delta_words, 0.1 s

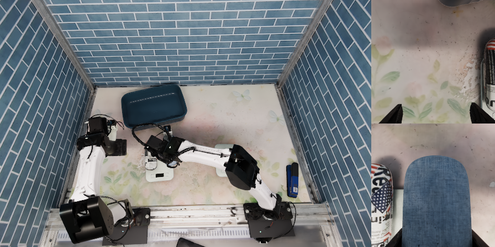R -87 898 387, -9 88 47, 99 3 13, 59. L -321 837 369, -2 94 33, 100 0 4, 69. Camera 980, -1 86 51, 100 1 0

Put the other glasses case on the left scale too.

R left 14 down 11 near 2 tipaway 1 cw 2 tipright 2 close 4 L close 1
